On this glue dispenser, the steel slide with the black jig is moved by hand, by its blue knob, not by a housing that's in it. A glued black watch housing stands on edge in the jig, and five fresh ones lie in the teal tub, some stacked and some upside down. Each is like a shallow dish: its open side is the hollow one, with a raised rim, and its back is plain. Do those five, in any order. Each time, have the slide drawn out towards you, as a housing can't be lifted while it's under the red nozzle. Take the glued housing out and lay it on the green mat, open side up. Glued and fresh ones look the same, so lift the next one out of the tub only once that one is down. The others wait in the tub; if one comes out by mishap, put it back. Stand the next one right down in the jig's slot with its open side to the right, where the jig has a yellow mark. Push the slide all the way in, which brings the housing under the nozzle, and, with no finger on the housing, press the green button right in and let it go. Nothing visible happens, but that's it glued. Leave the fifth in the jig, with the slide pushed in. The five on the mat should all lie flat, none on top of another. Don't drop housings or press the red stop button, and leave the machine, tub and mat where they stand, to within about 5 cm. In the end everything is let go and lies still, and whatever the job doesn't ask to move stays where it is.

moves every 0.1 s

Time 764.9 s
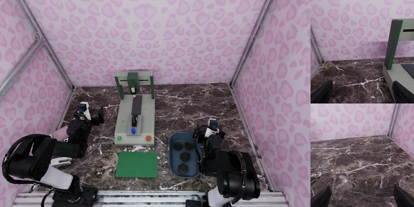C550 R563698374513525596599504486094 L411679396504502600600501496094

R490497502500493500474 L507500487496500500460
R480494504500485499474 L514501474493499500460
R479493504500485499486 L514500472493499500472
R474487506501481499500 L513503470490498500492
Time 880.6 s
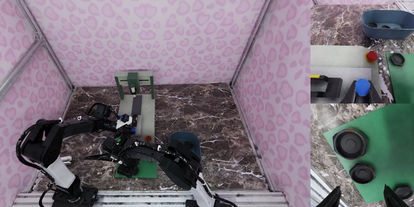C550 R468709324501600499539500592064 L466698369588547503503500400019

R535477498500517499500
R543485498499520498500
R545489499498523497500
R539492498498520497500
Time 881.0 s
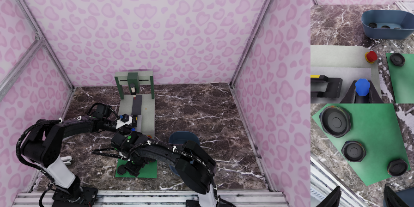C550 R479703323501600499554500584064 L466698369588547503503500400019

R540489500499521498500
R542488500499523499500
R538492499499520499500
R541493502499521499500
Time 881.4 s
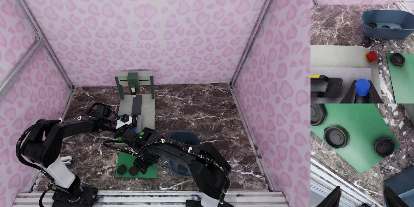C550 R490699324500600500569500572064 L466698369588547503503500400019

R542495504499522499500
R538499502498519498500
R540500506498520498500
R540502507498520499500
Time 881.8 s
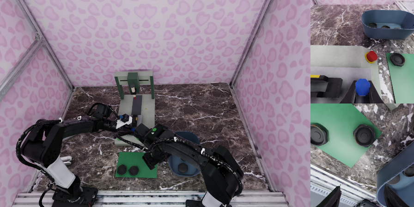C550 R500697327500600500581500558064 L466698369588547503503500400019

R537504505498518499500
R540504508498520499500
R540504509499520499500
R536505508498518499500
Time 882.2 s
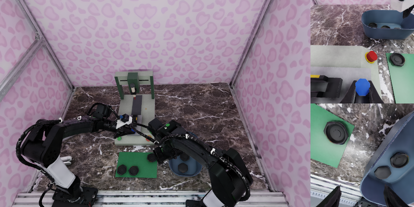C550 R512698331501600499591500541064 L466698369588547503503500400019

R538505509499519499500
R536505508499517500500
R535505507499517500500
R524504504499512500500
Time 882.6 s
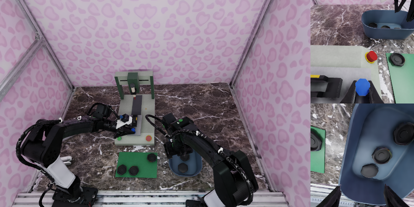C550 R523698335501600498597499524064 L466698369588547503503500400019

R519504503500509500500
R517504502499509500500
R518505502499509500500
R518504502500509500500
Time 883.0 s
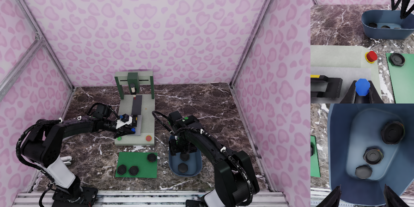C550 R527699337501600498599499516064 L466698369588547503503500400019

R514504500500507500500
R513504499499506500500
R512504499499506501500
R512504500499506501500
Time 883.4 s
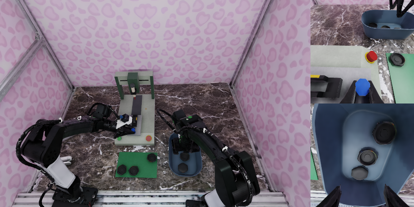C550 R530699338501600498599499511064 L466698369588547503503500400019

R512504499500506500500
R508504498499504500500
R506504496499503500500
R505503496
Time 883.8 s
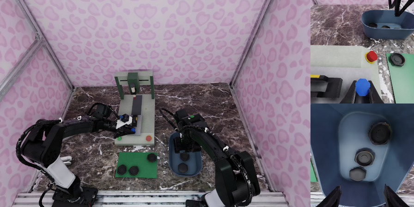C550 R532699339501600498600499508064 L466698369588547503503500400019

R504503496
R504503496
R504503496
R504503496
R502502498
hold
